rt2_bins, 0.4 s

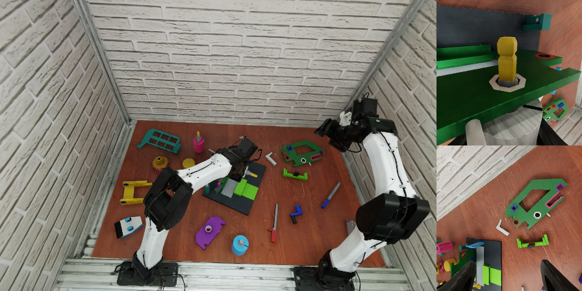R 443 -328 269, 55 17 -81, -36 -83 -42, 72. L 383 -12 112, 45 -20 -87, 80 -35 49, 53. Camera -111 93 905, 61 -2 -79, 2 -100 4

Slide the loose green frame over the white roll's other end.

0 142 126 94 133 147 93 59 128 128 128 128 128 128 143
